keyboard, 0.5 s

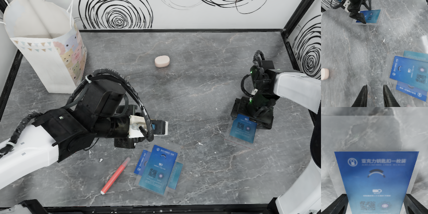R 308 708 320, 0 100 -2, 92 0 -38, 79. L -22 555 231, 68 69 25, -4 37 -93, 24. Camera 721, 1 88 47, 100 -1 0

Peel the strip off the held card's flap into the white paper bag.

R> a64 r45 w21 i9 q7 j3 x14
